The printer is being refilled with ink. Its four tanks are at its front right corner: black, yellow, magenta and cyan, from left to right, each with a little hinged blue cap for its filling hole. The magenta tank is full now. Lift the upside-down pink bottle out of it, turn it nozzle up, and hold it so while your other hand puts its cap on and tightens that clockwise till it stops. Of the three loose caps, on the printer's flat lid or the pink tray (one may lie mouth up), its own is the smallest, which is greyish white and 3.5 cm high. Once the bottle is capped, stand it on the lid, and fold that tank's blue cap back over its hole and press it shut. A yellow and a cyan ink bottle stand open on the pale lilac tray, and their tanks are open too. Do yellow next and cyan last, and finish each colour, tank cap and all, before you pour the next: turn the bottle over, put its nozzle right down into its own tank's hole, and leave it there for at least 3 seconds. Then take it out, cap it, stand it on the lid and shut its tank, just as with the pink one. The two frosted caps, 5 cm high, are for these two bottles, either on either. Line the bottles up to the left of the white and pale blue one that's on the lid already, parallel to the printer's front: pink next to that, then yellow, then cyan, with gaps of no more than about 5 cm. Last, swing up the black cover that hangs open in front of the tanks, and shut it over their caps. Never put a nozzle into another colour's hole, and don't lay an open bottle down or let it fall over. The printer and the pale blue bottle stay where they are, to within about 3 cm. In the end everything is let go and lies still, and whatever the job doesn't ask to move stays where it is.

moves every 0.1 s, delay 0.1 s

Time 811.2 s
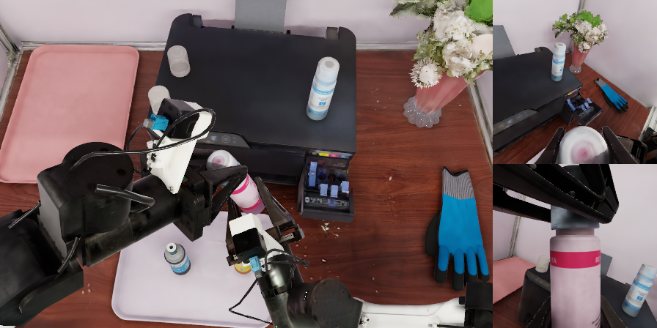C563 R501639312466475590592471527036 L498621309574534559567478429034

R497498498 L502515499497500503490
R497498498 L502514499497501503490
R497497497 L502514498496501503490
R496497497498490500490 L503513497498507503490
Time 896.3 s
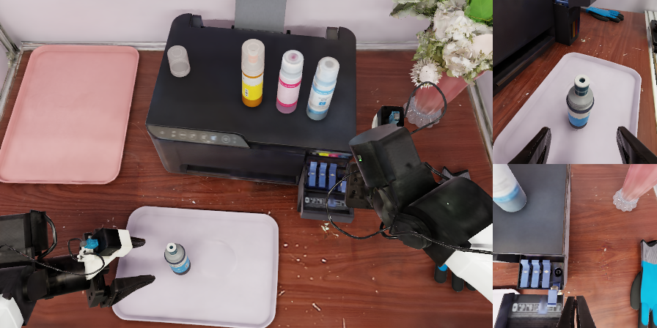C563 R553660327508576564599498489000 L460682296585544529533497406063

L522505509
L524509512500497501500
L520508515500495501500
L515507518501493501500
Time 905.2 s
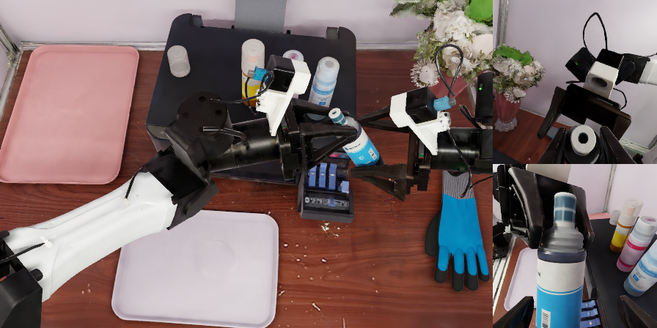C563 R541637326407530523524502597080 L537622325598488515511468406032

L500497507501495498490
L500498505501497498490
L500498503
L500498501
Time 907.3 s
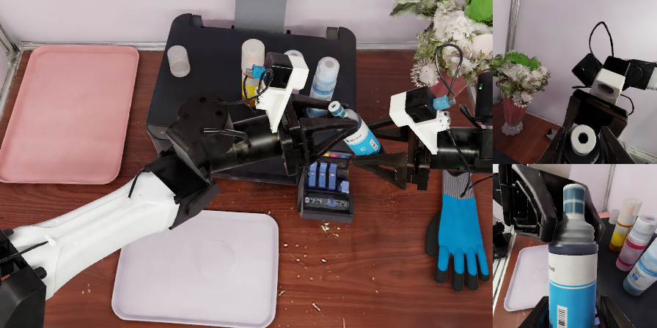C563 R541637326408530523525502597046 L537621327597486519514468406032

hold
R500500499500500500473
R500500499500500500473
R501500500500500500484 L500501498
R501500500500500500484
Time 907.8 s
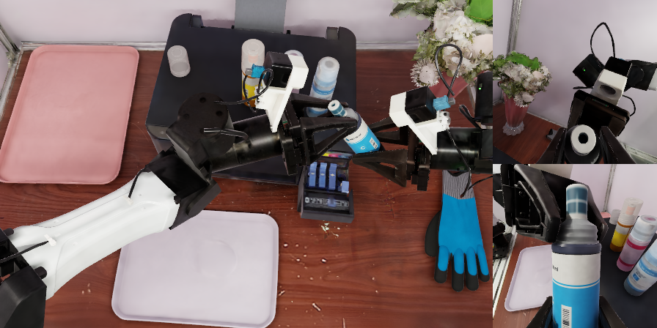C563 R541637326407530523525502597036 L537621327597486520515468406032

R500500500500500500484
L500501498500501501524
L500501498500501501524
L500501499500500501519
hold
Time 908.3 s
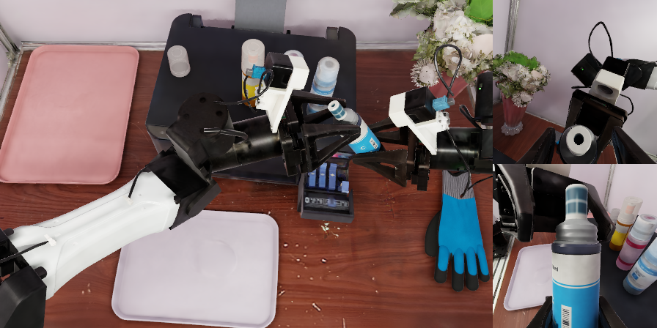C563 R542637326408531523525502597036 L537621327597486518513469406055

hold
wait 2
L489502499
L479504496
L465507497499498502500
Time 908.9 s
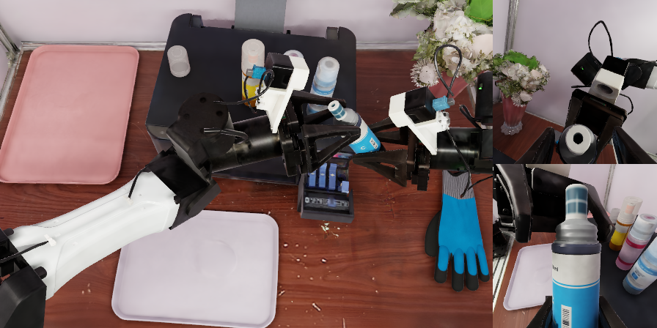C563 R542637326408531523525502597036 L535623326597488519514468406055

L455507501499496503500
L456504504500495503500
R500499499483505505490 L461509512498492507500
R500499499465511510490 L467517520496490511500
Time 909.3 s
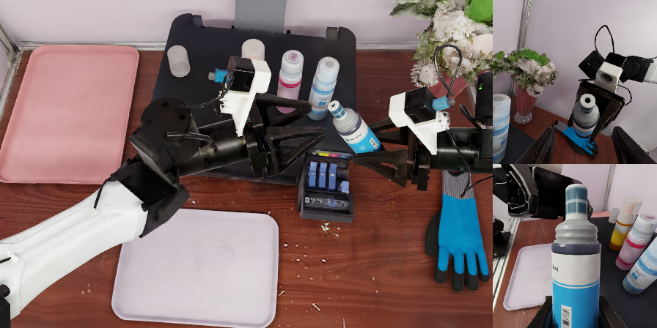C563 R542637326408531523526504597036 L523622328596489524520468407055

R500499499461512511490 L474521521495490512500
R500499499454514513490 L472525525494488514500
R500499500448516514490 L471524527494486515500
R500498500453515513490 L472517525496487513500
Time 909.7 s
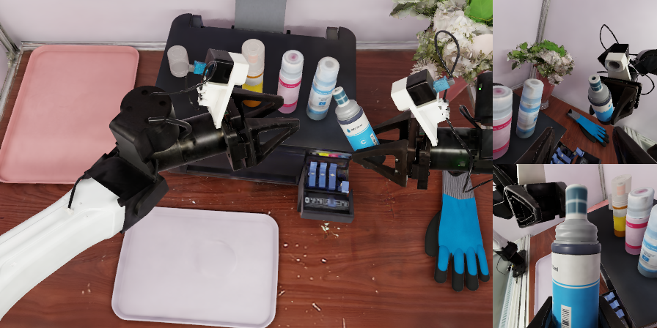C563 R542638326408531523535545582036 L515629334594503534533466412056

R500498500450516514490 L469513527497485513500
R500497500447517515490 L468514528496485514500
R500497500453515513490 L470513525497486513500
R500497500451516514490 L468514527496485514500
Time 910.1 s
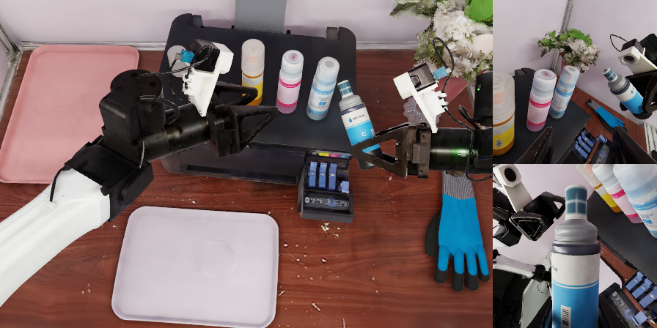C563 R542638326408531522538582544036 L507632343587515546549467419056

R500497500448517515490 L467517528496485515500
R500497500453515513490 L470515526496486514500
R500497500451516514490 L468518529495485515505
R500497500448517514490 L467524531494484516505
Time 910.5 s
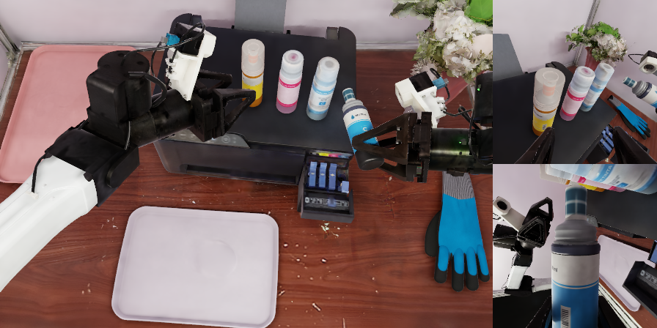C563 R542638326407531522530595495036 L498633350578526557563472427058

R500497500454515513490 L470527528493486515500
R500497500452516513490 L468532530492485516500
R500497500448517514490 L466533531492484516500
R500497500454515512490 L469528528493486515500
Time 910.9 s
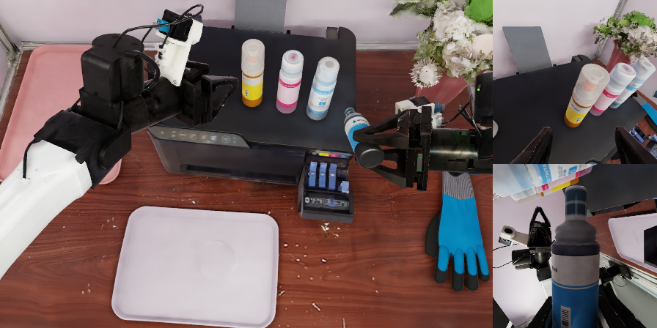C563 R541638326407531522514583446036 L490637358566538565575477438060

R500497500452516513490 L466527529493485515500
R500497500449517514490 L464527531493484516500
R500497500454515512490 L468525528494486514500
R500497500451516513490 L466528528493485515500
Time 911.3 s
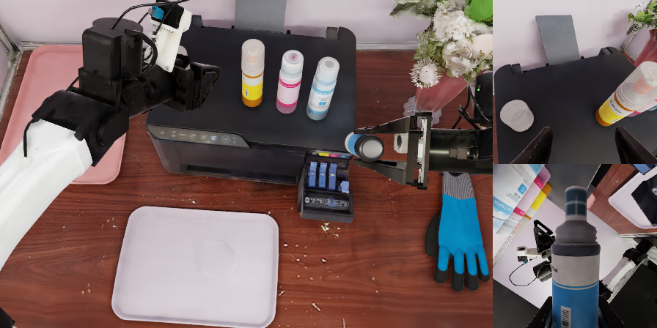C563 R541638326407530522493543410036 L481642368549549572586486451060

R500497500447518514490 L464530528492484516500
R500497500455515512490 L468525525493486515500
R501502505470509507490 L470524522493487513500
R501507510484502502490 L472524518494489512500
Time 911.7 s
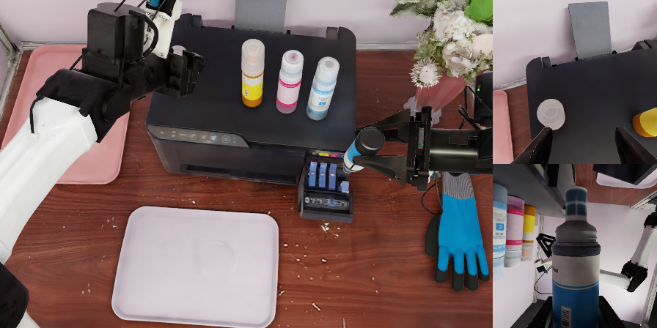C563 R541638326407530522478505402036 L475645374536557574592493461060

R502516518491497498490 L478520512495492509500
R502520520496494496490 L484517508496494507500
R501517514499494496490 L489514504497496504500
R501517506501495496490 L492511504497497503500
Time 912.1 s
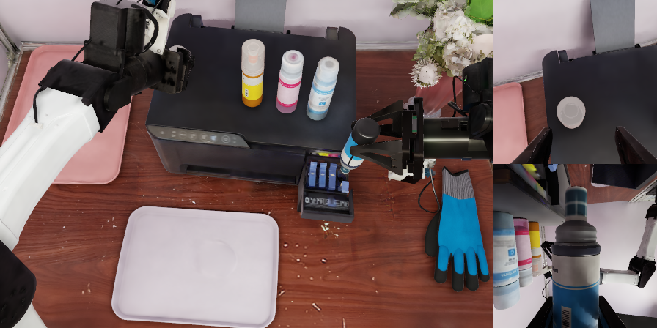C563 R542644333407532516482494402036 L471648377528560575594498466060

R500515501502497496490 L494511504498498503500
R500514501503498496490 L494510504498498502500
R500516501502498496490 L494510503498499502500
R501516501501499497490 L496507502
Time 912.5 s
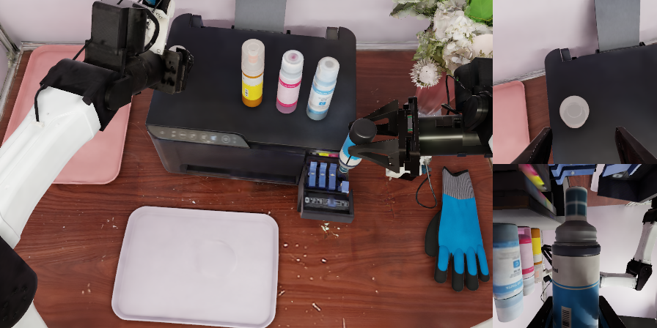C563 R542647333407533514484496401036 L470649377526561574595499467060

R501517501501499497490 L497504501
R501516501501499497490
R500515501501499497490
R500516502501499497490
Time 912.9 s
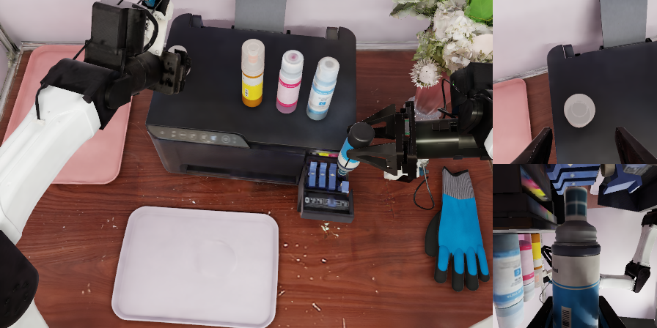C563 R542650334406533513484496401036 L469650378526562574595500468060

R500516501501499497490
R500513501501500497490
R500510500501500497490
R500507500501500497490
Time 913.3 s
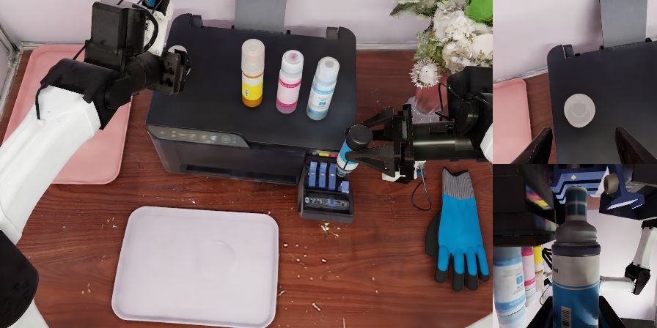C563 R542652334406533513484496401036 L469650378526562574595500468060

R500506500500500497490
R500505499500500497490
R500505499500500497490
R501505499
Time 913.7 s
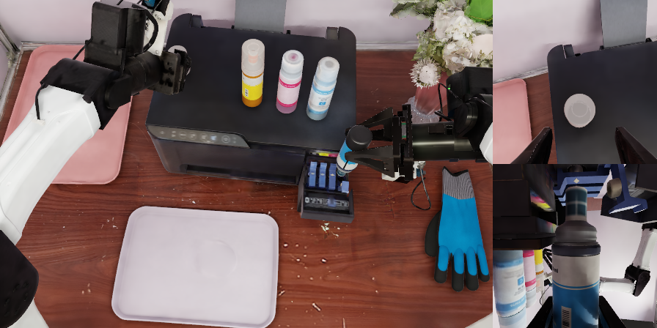C563 R542653334407533514484497401036 L469650378526562574595500468060

R501503499
hold
hold
hold
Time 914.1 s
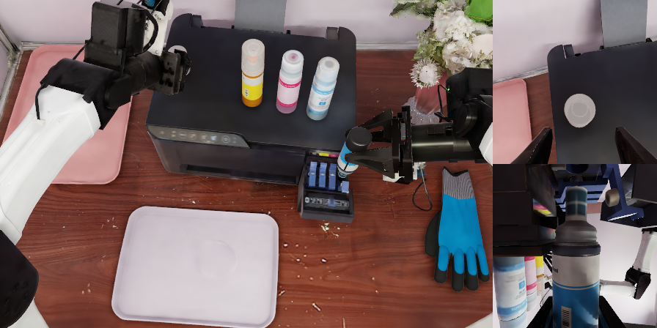C563 R543654334407535514484497401036 L469650378526562574595500468060

hold
hold
R500504498
R500508497501499500490
R500507498
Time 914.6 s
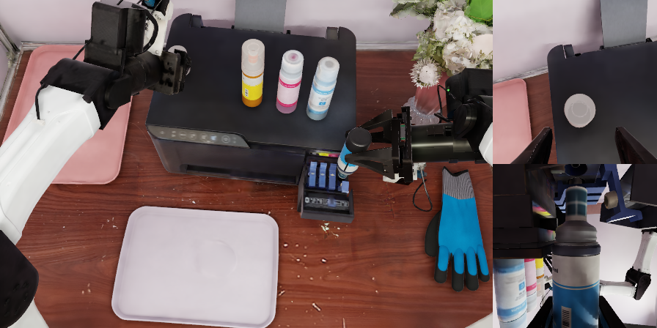C563 R543655334407535513484496401036 L469650378526562574595500468060

R500502500
hold
hold
L502505505
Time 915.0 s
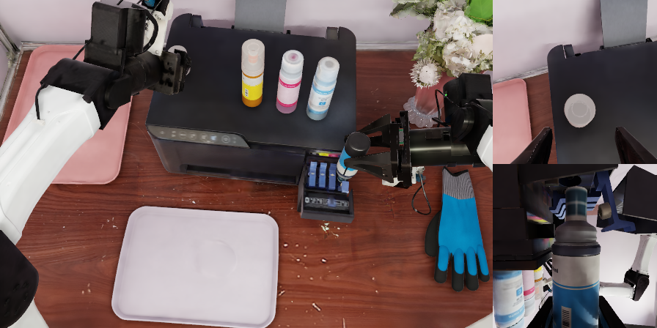C563 R543656333407535513485496401036 L469650378526562574595500468060

L503510510
R500505501 L505519519
R500511501 L506524527
R500517501 L506520527
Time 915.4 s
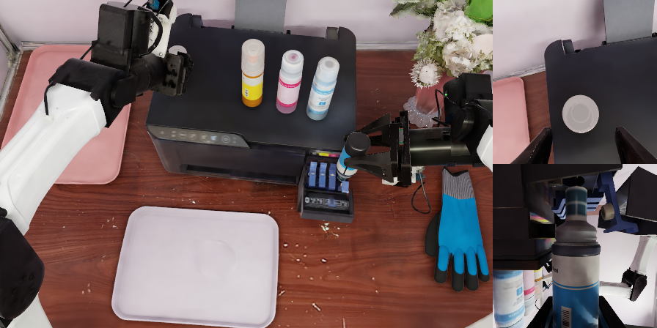C563 R543657333407535513485498401036 L470657381525565572595500468060

R500519501 L505513523503500499500
R501514501 L504500515504500499488
R500510501 L504491510505500498488
R500506501 L503488507505500498493
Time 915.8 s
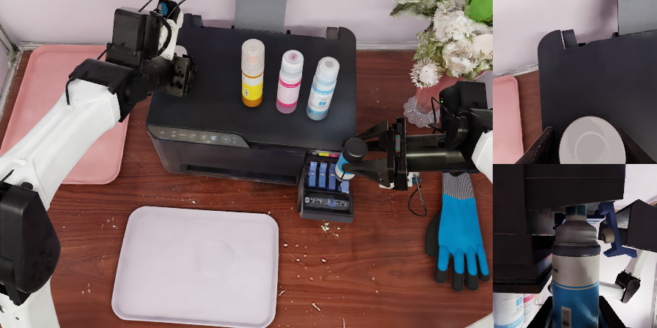C563 R543660333407535514485500401036 L470663386524565572595500468049

R500505501 L502490505504500499500
R500505501 L502492504503500499500
R500505501 L502492504503500499500
R500504501 L502493503503500499471
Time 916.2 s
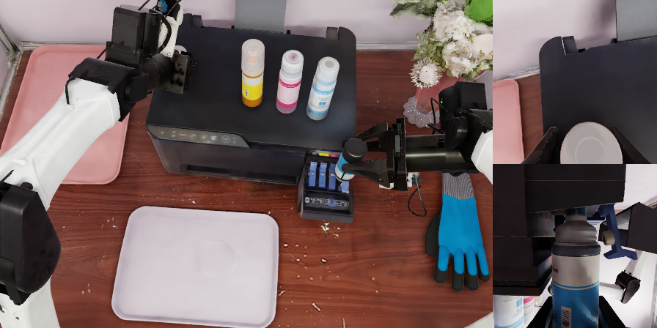C563 R543661333407535514485500401036 L471661386525564573595500468049

R500504501 L502496502502500499471
R500504501 L501498501501500500484
R500504501 L501499500500500500484
R500504500 L501500499500500500484
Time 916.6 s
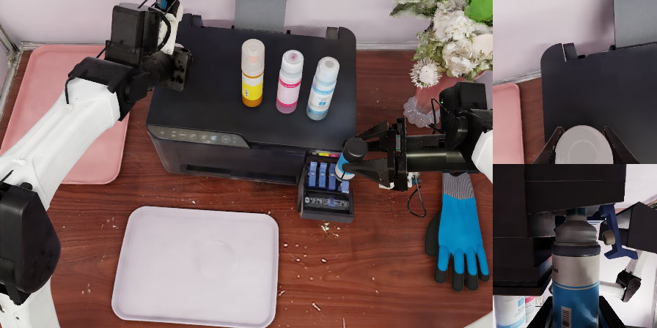C563 R543661334407534514485499401036 L471660387525562574595500468037

R500504500 L501490499
R500504500 L501481499
R500504500 L503469492
R500504500 L504466483498499499490
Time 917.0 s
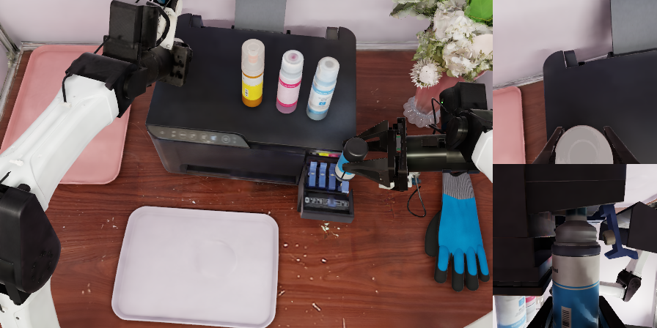C563 R543661334407534514485498401036 L471654388526559576595500468037

R500504500 L504473477496499499490
R500504500 L505475465495497498490
R500504500 L507470456497496497490
R500504500 L508465450498495496490
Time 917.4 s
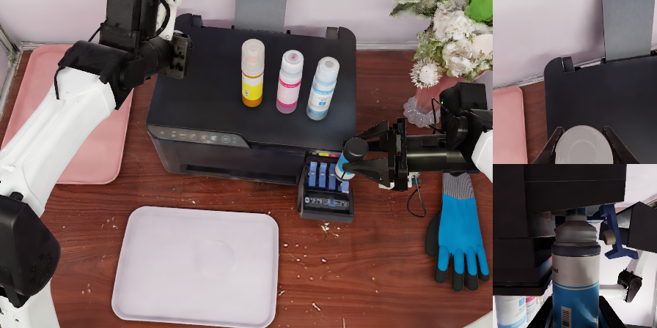C563 R543661334407534514485498401036 L474648383525562574595498470037

R500504500 L504473460499495497490
R500504500 L501480462498494497490
R500504500 L501488461496493497490
R500504500 L502490455495493497490
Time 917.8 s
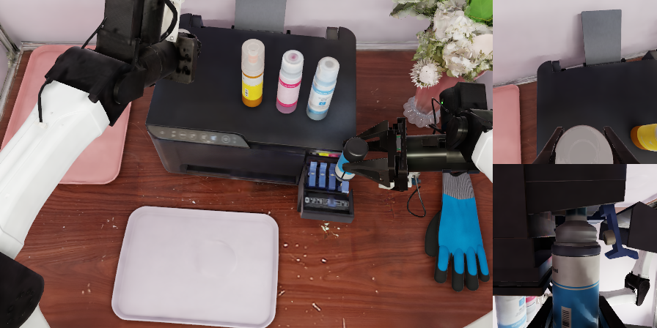C563 R543661334407534514485498401036 L477639373526559576596494472037

R500504500 L500489463496494498490
R500504500 L501484462497494497490
R500504500 L500483460497493497490
R500504500 L501483455497493497490
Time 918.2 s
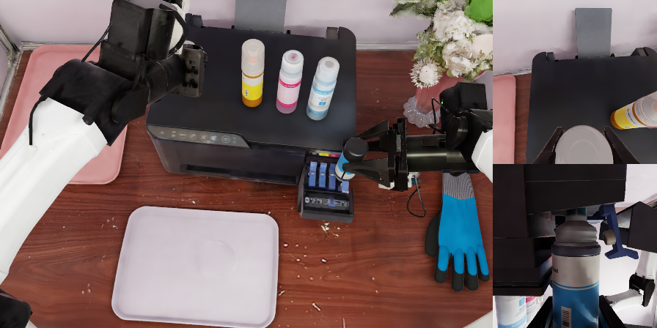C563 R543661334407534514485498401036 L480634363525559576596490476037

R500504500 L498487463497494498490
R500504500 L498487462497494498490
R500504500 L497488461496492498490
R500504500 L498486456496492498490
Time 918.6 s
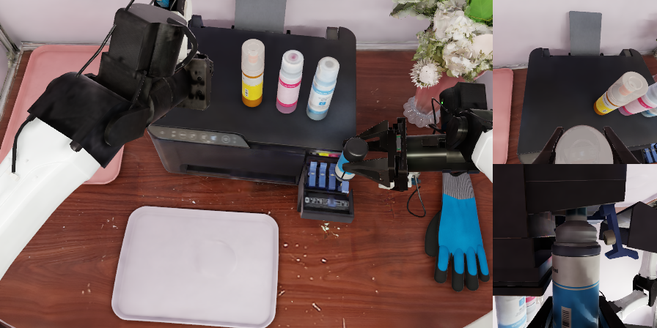C563 R543661334407534514485498401036 L484629353525559577597486479037

R500504500 L497486463498493498490
R500504500 L495480463499493497490
R500504500 L494478462499492497490
R500504500 L496476457499491496490
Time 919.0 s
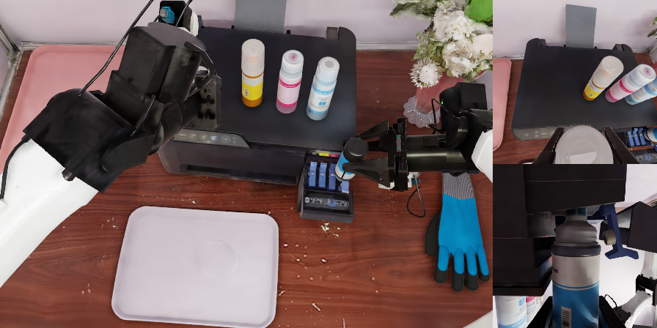C563 R543661334407534514485498401036 L487624343524560576597483482037

R500504500 L495482465499493498490
R500504500 L492483465499492498490
R500504500 L491483464498491498490
R500504500 L493480458498490498490
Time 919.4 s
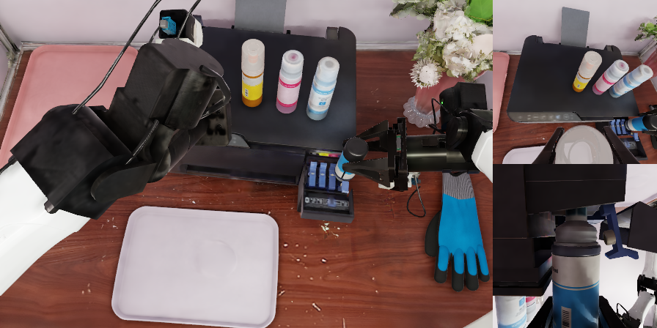C563 R543661334407533514485498401036 L491618333524559577597479486037

R500504500 L492485466498492499490
R500504500 L489489470498491500490
R500504500 L487496474497491502490
R500504500 L490495473498492502490
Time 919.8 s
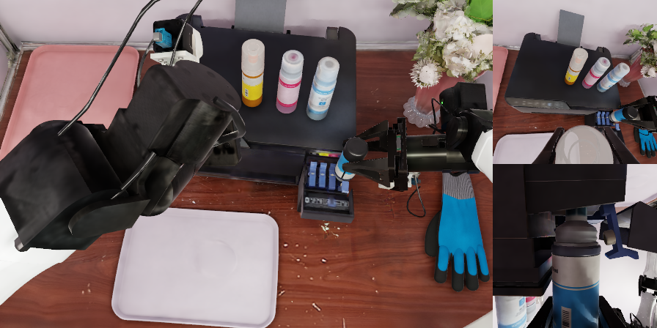C563 R543661334407533514485498401036 L493611322525557578596473489037

R500504500 L493497476498493502490
R500504500 L492502482497493504490
R500504500 L490505489498493505490
R500504500 L490506490498494505490
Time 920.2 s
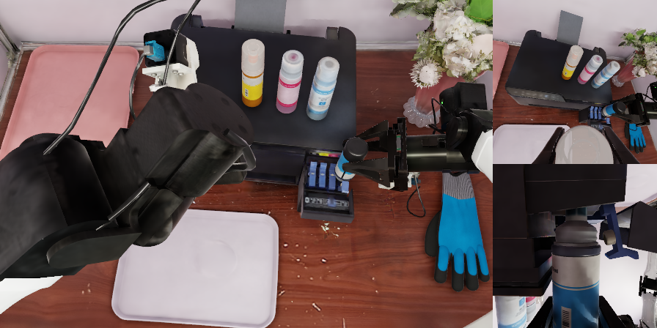C563 R543661334407533514485498401036 L494607316525557579595469492037

R500504500 L490505490498495505490
R500504500 L491503490499496505490
R500504500 L492502490499496505490
R500504500 L492504490499496505490
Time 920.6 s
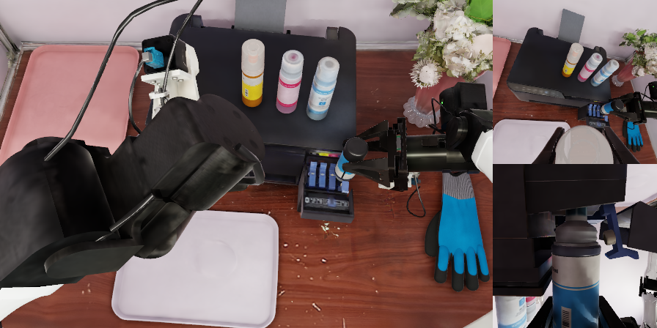C563 R543661334407533514485498401036 L494606313524557578595469494036

R500504500 L492503491499496505490
R500504500 L491505493499496505490
R500504500 L491505496500496506490
R500504500 L490507498500497506490
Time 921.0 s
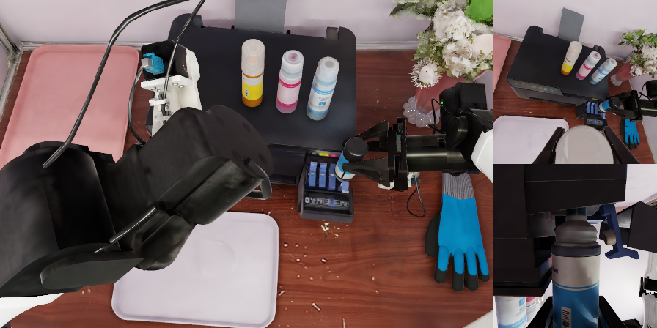C563 R543661334407533514485498401036 L495605311524557578595468495036

R500504500 L491507498500497506490
R500504500 L491507499500498506490
R500504500 L491507499500498506490
R500504500 L493506499500498505490
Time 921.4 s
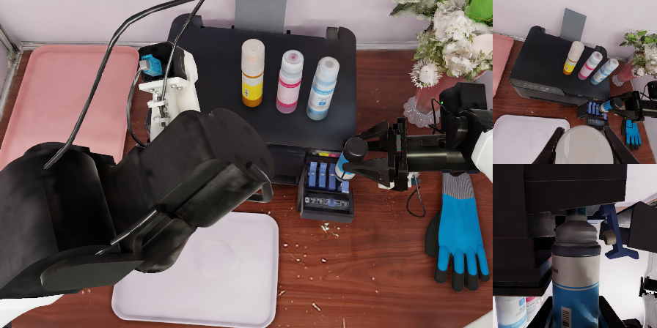C563 R543661334407533514485498401036 L494606311521558579595470497037

R500504500 L494504499500499504490
R500504500 L496502499
R500504500 L498501499
R500504500
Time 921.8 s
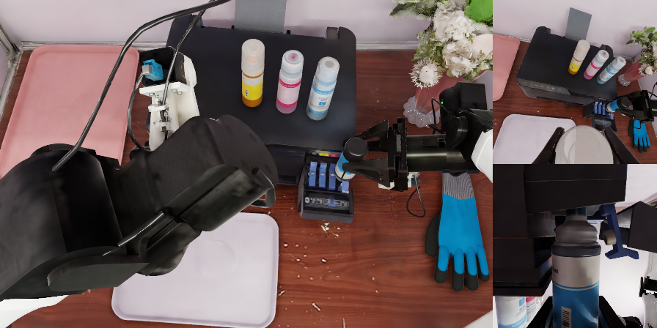C563 R543661334407533514485498401036 L493607311518559579596473498037

R500504500 L500498499
R500504500 L500498500
R500504500 L500498500
R500504500 L500498500
R500504500 L500498500
R500504500 L500498500
R500504500 L500498500
R500504500 L500498500
R500504500 L500498500
R500504500 L500498500
R500504500 L500498500
R500504500
R500504500
R500495499
R500486499
R500468498
R500450498
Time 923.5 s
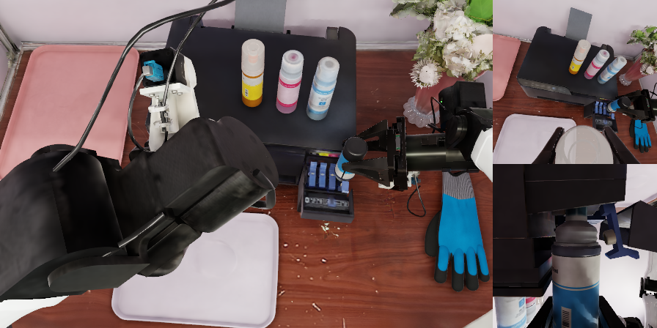C563 R543659334408537513485497401036 L493607311518559579596473497037

R499436487502504500490
R498432475501508500490
R497439468501509500490
R495445468501508501490
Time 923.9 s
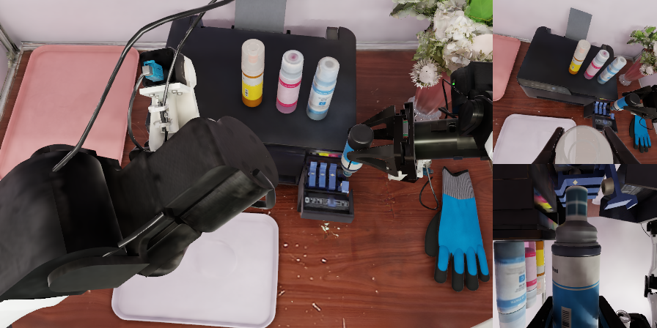C563 R543644330411540519479500402036 L493607311518558579596473497037

R496464477520497498490
R497479487540485493490
R499486492558476488490
R498484493570470486490
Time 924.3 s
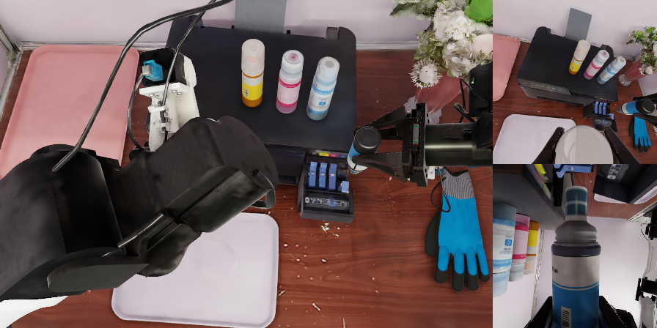C563 R542641328412542521488524404036 L493607311519558579596473497037

R498484493576468485490
R498483493579466484490
R498483493580466484490
R498482494582465483490
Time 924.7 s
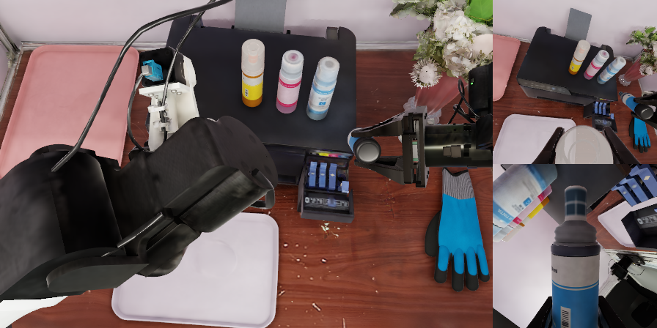C563 R542642327412542521523577441036 L493607311519558579596473497037

R498482494582465483490
R498482494583465483490
R498481494583464483490
R498481494583464483490
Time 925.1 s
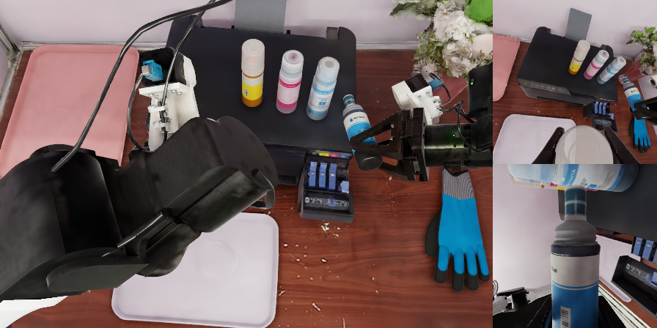C563 R543642328412543521546588515036 L493607311519558579596473497037

R494482492565475488490
R491482491546486493490
R484482489535498496490
R479476489534505497490
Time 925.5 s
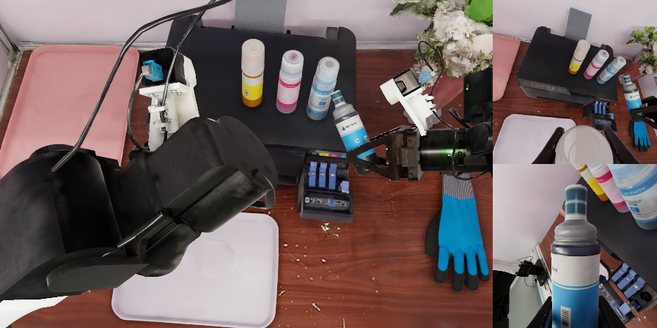C563 R540645326413544523548565559036 L493607311519558579596473497037

R477472492534510497490
R477468498534513498490
R479468504534516499490
R480470505533517500490
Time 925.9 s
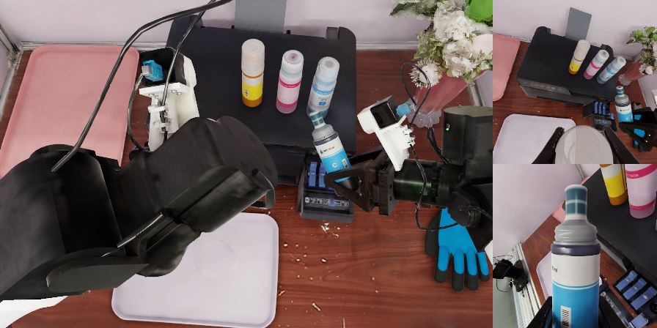C563 R531647319419544538557545569036 L493607311519558579596473497037

R482469505533518501490
R483465506534519502490
R484462506535520503490
R486459506536521504490
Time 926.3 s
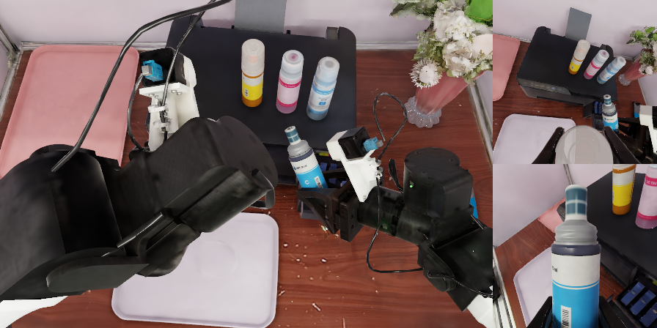C563 R522651316427540555566524571036 L493607311519558579596473497037

R488457507536522505490
R489454507536522506490
R490452507536522507490
R490452507536522508490
